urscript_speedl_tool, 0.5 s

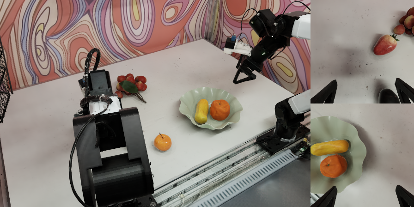R 304 507 774, -45 87 19, 35 -3 94, 94. L -179 554 593, -31 71 63, 83 -12 55, 90. Camera 659, 0 64 77, 100 -1 0

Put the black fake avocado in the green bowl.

speedl(in_tool([0.010, 0.105, 0.010, -0.19, 0.05, 0.23]), a=5) # right
rq_move(1) # right
speedl(in_tool([-0.062, 0.067, -0.039, -0.01, -0.29, -0.01]), a=5) # left
rq_move(31) # left
